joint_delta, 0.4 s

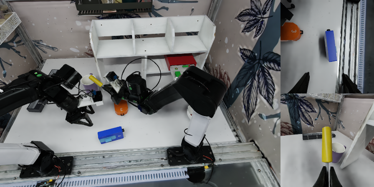R joints 48 95 37 50 -11 -10, 285 57 170, 51 85 -14, 86 -49 15, 4. L joints -38 65 55 -64 26 42, 133 111 157, -8 -48 -87, -99 -10 14, 55. Camera -227 -69 712, 65 -5 -76, -8 -100 -1

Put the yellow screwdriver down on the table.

R534567620263520490496 L290509416592307272501
